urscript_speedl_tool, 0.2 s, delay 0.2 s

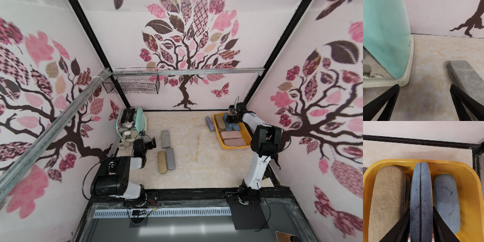R 412 712 602, -5 85 53, 100 0 8, 38. L -267 730 426, -4 43 90, 100 -4 6, 94. Camera 801, 0 77 64, 100 1 0

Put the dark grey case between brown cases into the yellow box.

speedl(in_tool([-0.007, 0.000, 0.004, 0.00, -0.01, 0.00]), a=5) # right
rq_move(117) # right
speedl(in_tool([0.000, 0.000, 0.000, 0.00, 0.00, 0.00]), a=5) # left
rq_move(1) # left
